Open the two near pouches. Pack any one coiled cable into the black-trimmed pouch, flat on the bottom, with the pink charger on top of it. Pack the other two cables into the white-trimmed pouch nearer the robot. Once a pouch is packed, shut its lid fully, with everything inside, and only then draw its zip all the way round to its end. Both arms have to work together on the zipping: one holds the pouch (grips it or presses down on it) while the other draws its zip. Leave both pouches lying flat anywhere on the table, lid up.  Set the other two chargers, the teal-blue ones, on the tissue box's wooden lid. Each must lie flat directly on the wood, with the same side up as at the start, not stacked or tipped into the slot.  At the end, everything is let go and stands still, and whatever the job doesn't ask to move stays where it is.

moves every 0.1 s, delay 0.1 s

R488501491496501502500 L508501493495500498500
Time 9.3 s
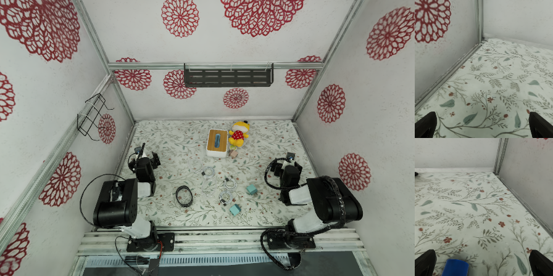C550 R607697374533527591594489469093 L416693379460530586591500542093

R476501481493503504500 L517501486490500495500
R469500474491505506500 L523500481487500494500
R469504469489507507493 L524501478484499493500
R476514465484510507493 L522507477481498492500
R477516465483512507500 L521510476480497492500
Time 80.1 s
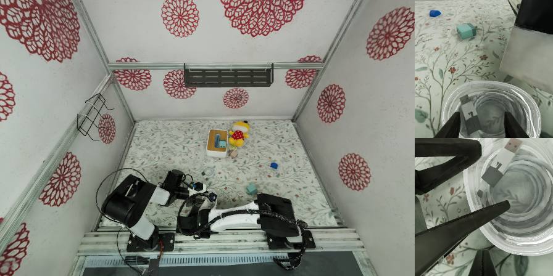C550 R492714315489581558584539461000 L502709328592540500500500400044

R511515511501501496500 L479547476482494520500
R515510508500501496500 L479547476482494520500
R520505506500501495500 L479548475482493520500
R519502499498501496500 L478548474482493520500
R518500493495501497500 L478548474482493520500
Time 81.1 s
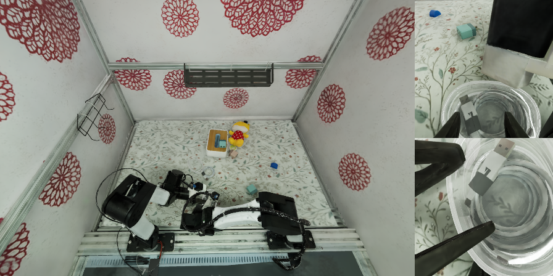C550 R495716315486583554584538462000 L502709328592540500500500400044

R520499491494489497500 L478548475482493520500
R518498491492495502500 L479547476482494520500
R516498492490501507500 L479547476482494520500
R514498492488506511500 L479548475482493520500
R511497492487508513500 L478548474482493520500
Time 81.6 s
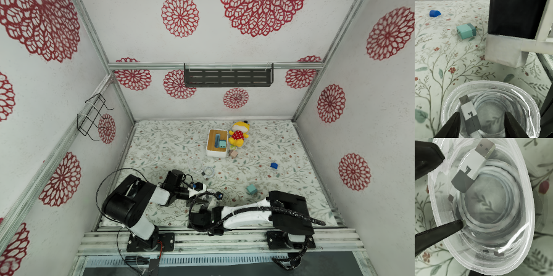C550 R500716313481586548585539465000 L502709328592540500500500400044

R511498493486505513500 L478548474482493520500
R512498493486501512500 L479547476482494520500
R511497496487499512500 L479547476482494520500
R510496498488497511500 L479547475482493520500
R508495501489494509500 L478548474482493520500
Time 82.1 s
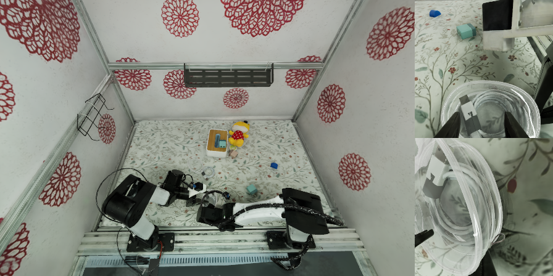C550 R505716312473589536579542456000 L502709328592540500499500400044

R507495502490491508500 L478548474482493520500
R506495503494485506500 L479547476482494520500
R506495505497480504500 L479547476482494520500
R505494506500475503500 L479547475482493520500
R504493508503472502500 L478548474482493520500
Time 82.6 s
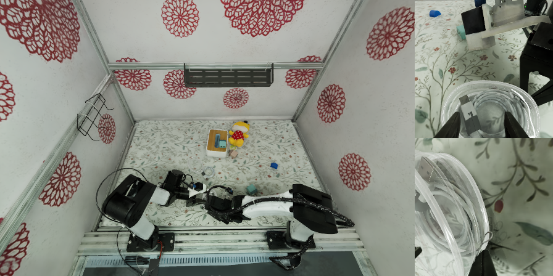C550 R509717314467592522585539464000 L502709328592540500499500400044

R502490511505470502500 L478548475482493520500
R500488511505468502500 L479547476482494520500
R500492510505468502500 L479547476482494520500
R500496510504468502500 L478548475482493520500
R498495510504468503500 L478548474482493520500
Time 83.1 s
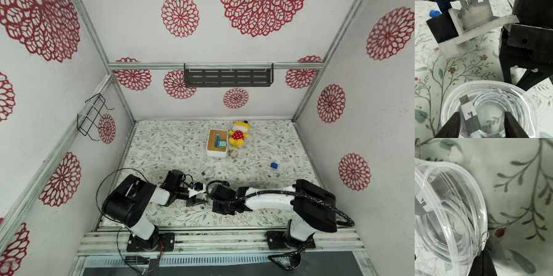C550 R513717318465593512593536495000 L502709328592540500499500400044

R498495510504469503500 L478548474482493520500
R497494510504470503500 L479547476482494520500
R496494511504471504500 L479547476482494520500
R496494511504472505500 L479547475482493520500
R495494511503472506500 L478548474482493520500
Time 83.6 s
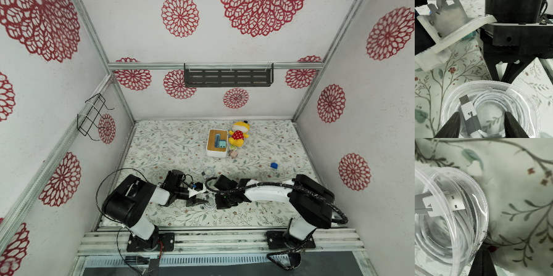C550 R516717323464593502590534526000 L502709328592540500499500400044

R494493510503473506500 L478548475482493520500
R493493510502473506500 L479547476482494520500
R492493510502473507500 L479547476482494520500
R492493510502473508500 L478548475482493520500
R492494509501474508500 L478548474482493520500
